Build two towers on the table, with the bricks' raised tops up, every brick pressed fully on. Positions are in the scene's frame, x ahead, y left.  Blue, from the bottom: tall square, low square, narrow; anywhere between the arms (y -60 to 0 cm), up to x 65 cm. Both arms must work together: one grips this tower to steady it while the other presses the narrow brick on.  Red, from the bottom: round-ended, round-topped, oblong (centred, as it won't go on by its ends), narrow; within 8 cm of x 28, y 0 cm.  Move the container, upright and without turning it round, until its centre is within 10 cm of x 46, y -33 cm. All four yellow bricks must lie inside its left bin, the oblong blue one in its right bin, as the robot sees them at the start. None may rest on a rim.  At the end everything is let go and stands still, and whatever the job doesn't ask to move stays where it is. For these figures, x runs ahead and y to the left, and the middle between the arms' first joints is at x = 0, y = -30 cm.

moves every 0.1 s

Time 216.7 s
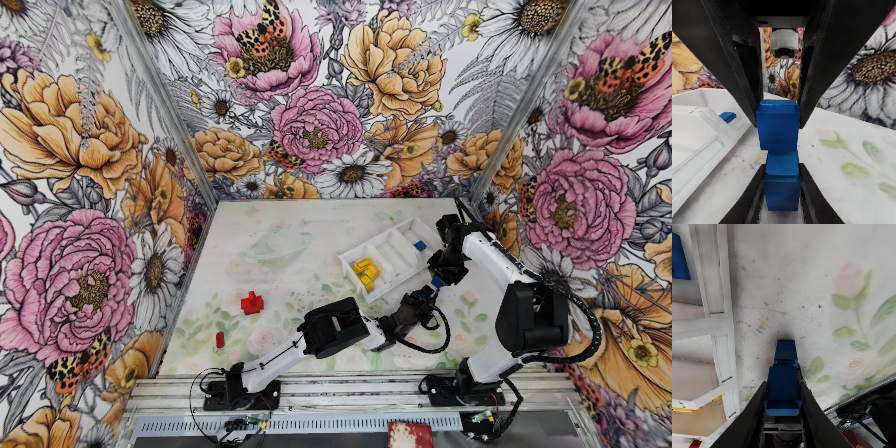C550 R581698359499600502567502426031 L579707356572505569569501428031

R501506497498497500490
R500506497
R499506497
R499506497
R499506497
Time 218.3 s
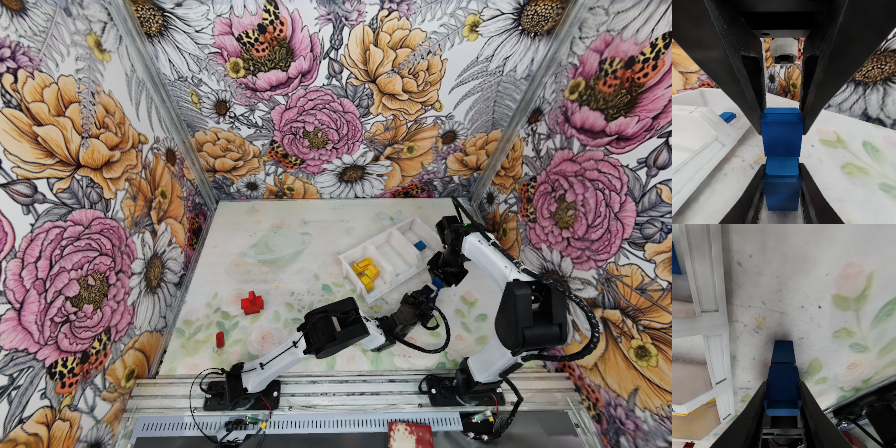C550 R581699359499600500569501428031 L579707356572505569569501427031

R500516498494500500490
R500514498494500500490
R500513497494500500490
R500514497494500500490
R500515496494500500490
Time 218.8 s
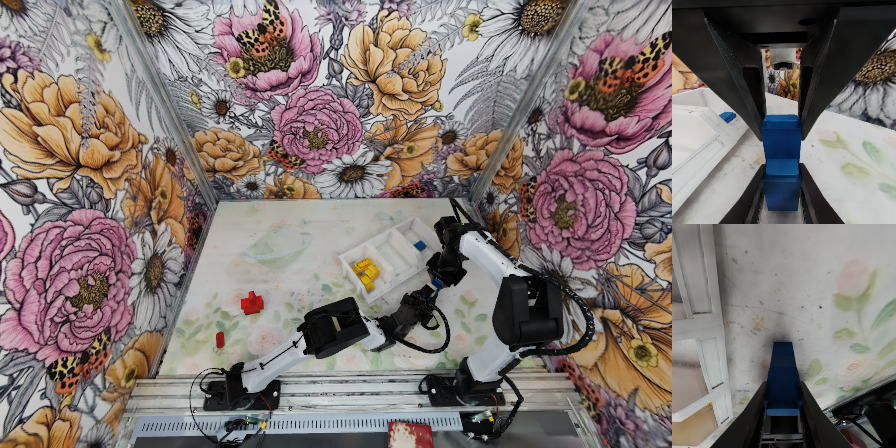C550 R581701359499600497569498428031 L579707356572505569569500427031

R500516496494500499490
R500516496494500500490
R500516496494500500490
R501511497496500500490
R500506498499500500490
R500503498
R500501498501500500490
hold
R500501498
hold
R500501498
R500501498
hold
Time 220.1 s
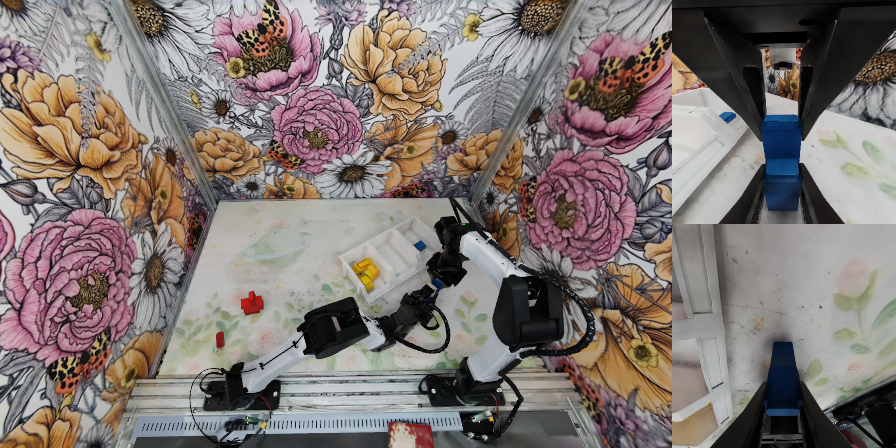C550 R581701359499600497569499428031 L579707356572505569569500427031

R501501498
hold
hold
hold
hold
R500501499499500500522 L500500500500500500526
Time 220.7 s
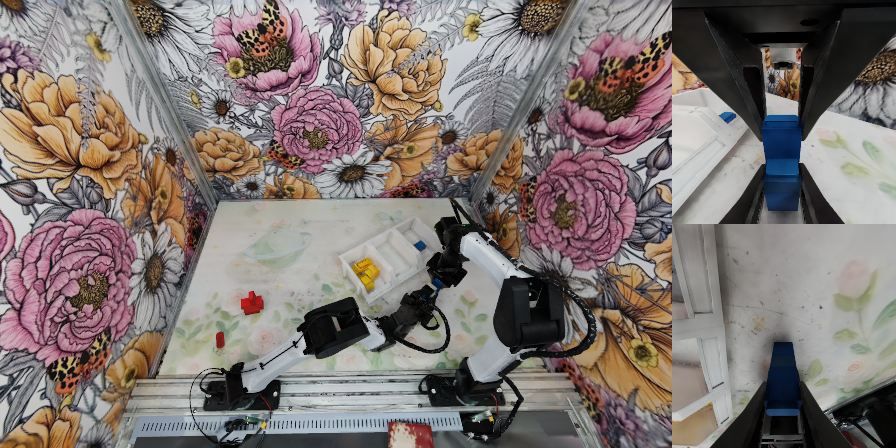C550 R581701359499600498569499428031 L579707356572505569569500427031

R500500499499500500522 L500500500500500500526
R500489500500500500516 L494497495500500500517
R500476503 L489494490
R499451504 L480489482
R499430506 L477474476500500497500
